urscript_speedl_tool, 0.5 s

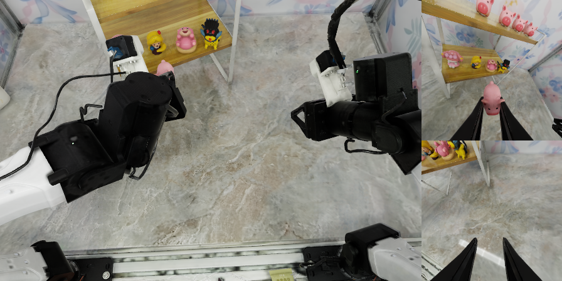R 188 516 319, -37 74 56, 92 20 35, 41. L -87 437 343, 13 35 93, 94 -34 0, 28. Camera 701, 0 89 45, 100 0 0

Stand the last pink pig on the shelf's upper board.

speedl(in_tool([-0.020, 0.047, -0.040, -0.10, 0.25, -0.21]), a=5) # right
rq_move(140) # right
speedl(in_tool([0.115, -0.013, -0.015, 0.26, 0.03, 0.23]), a=5) # left
rq_move(187) # left
